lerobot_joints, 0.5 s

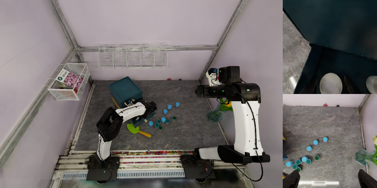R joints 2 78 115 -87 2 0, 287 -301 390, 64 0 -77, 0 -100 0, 89. L joints -48 111 83 -70 -49 -102, 320 139 121, 49 57 -66, 76 -65 0, 44. Camera -126 70 891, 62 -2 -78, -2 -100 1
{"right_j1.pos": 1.8, "right_j2.pos": 78.3, "right_j3.pos": 114.7, "right_j4.pos": -86.7, "right_j5.pos": 2.1, "right_j6.pos": -0.5, "right_grip.pos": 100, "left_j1.pos": -47.8, "left_j2.pos": 111.3, "left_j3.pos": 83.3, "left_j4.pos": -70.0, "left_j5.pos": -49.1, "left_j6.pos": -101.7, "left_grip.pos": 49}

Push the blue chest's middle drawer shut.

{"right_j1.pos": 1.8, "right_j2.pos": 78.3, "right_j3.pos": 114.7, "right_j4.pos": -86.7, "right_j5.pos": 2.1, "right_j6.pos": -0.5, "right_grip.pos": 100, "left_j1.pos": -49.6, "left_j2.pos": 111.3, "left_j3.pos": 89.6, "left_j4.pos": -78.4, "left_j5.pos": -48.4, "left_j6.pos": -105.9, "left_grip.pos": 51}
